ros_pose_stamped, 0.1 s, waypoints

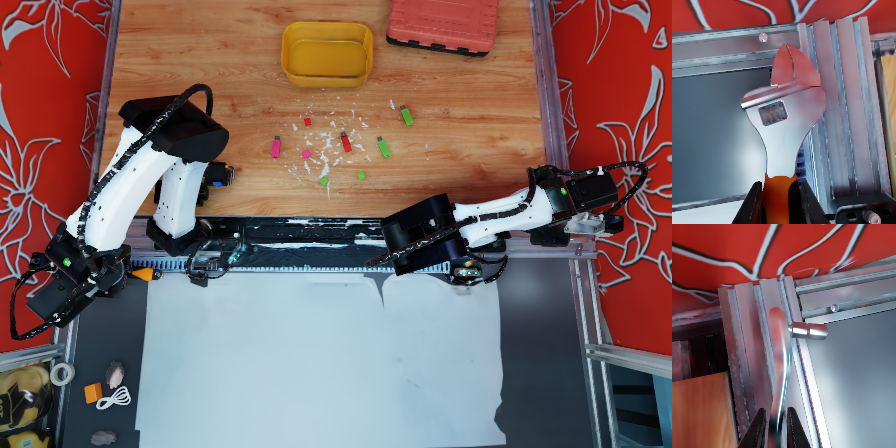R 3 -487 63, -16 -53 -83, -98 21 6, 14. L -84 454 88, 5 45 -89, 99 -11 0, 26. Camera -131 -15 843, 19 0 -98, 1 -100 0
right_pose: {position: {x: 0.0033, y: -0.4873, z: 0.0633}, orientation: {x: 0.608, y: -0.740, z: 0.158, w: 0.240}}
right_gripper: {position: 0.0139}
left_pose: {position: {x: -0.0835, y: 0.4539, z: 0.0881}, orientation: {x: -0.725, y: -0.648, z: -0.175, w: 0.156}}
left_gripper: {position: 0.0256}

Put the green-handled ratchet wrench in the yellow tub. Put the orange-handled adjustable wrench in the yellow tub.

right_pose: {position: {x: 0.0223, y: -0.4917, z: 0.0954}, orientation: {x: 0.666, y: -0.694, z: 0.122, w: 0.242}}
right_gripper: {position: 0.0000}
left_pose: {position: {x: -0.0561, y: 0.4570, z: 0.1102}, orientation: {x: -0.778, y: -0.600, z: -0.132, w: 0.136}}
left_gripper: {position: 0.0000}
